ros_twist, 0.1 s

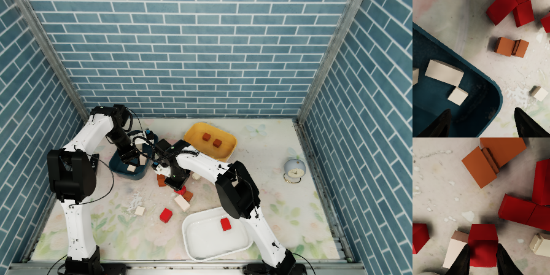R 315 47 57, 2 9 -100, 89 -45 -2, 30. L 406 225 120, -6 -25 -97, -90 -42 16, 74. Camera -133 -62 901, 64 -1 -77, 0 -100 1

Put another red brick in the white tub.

right_twist: {linear: {x: -0.085, y: -0.057, z: 0.134}, angular: {x: 0.23, y: -0.23, z: 0.11}}
right_gripper: {position: 0.016}
left_twist: {linear: {x: -0.157, y: -0.022, z: -0.007}, angular: {x: 0.17, y: 0.19, z: 0.87}}
left_gripper: {position: 0.063}
